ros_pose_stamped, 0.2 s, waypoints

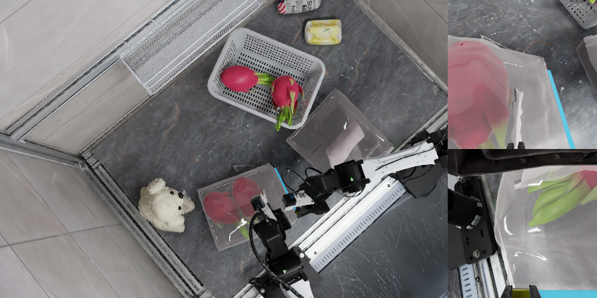R 123 140 118, -15 69 -71, 82 -31 -47, 13. L 205 206 138, 54 -41 -74, -29 -91 30, 2. Camera 305 304 1351, 11 -9 -99, -65 -76 0
right_pose: {position: {x: 0.1234, y: 0.1403, z: 0.1179}, orientation: {x: -0.801, y: -0.461, z: -0.119, w: 0.364}}
right_gripper: {position: 0.0128}
left_pose: {position: {x: 0.2048, y: 0.2061, z: 0.1384}, orientation: {x: 0.927, y: -0.091, z: 0.309, w: 0.190}}
left_gripper: {position: 0.0020}

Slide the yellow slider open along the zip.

right_pose: {position: {x: 0.1277, y: 0.1390, z: 0.1159}, orientation: {x: -0.801, y: -0.461, z: -0.119, w: 0.364}}
right_gripper: {position: 0.0088}
left_pose: {position: {x: 0.2048, y: 0.2062, z: 0.1384}, orientation: {x: 0.927, y: -0.091, z: 0.309, w: 0.190}}
left_gripper: {position: 0.0000}
